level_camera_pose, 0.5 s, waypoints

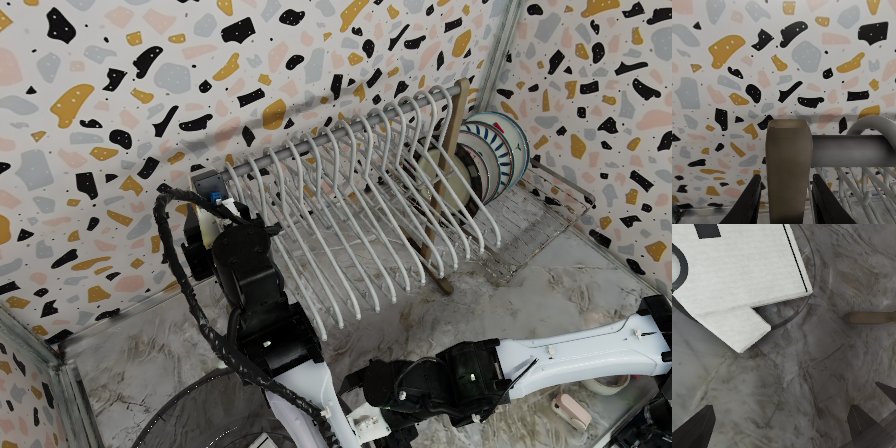R 39 761 217, -59 81 0, -40 -29 87, 93. L -172 458 410, -50 3 87, 87 0 50, 37. Camera 870, 1 77 64, 100 -1 0
R510690304441581500460471587093 L457614352450503587587500550037

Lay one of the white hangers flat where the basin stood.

R528684314437578495466479592093 L457614352450503587587500550028
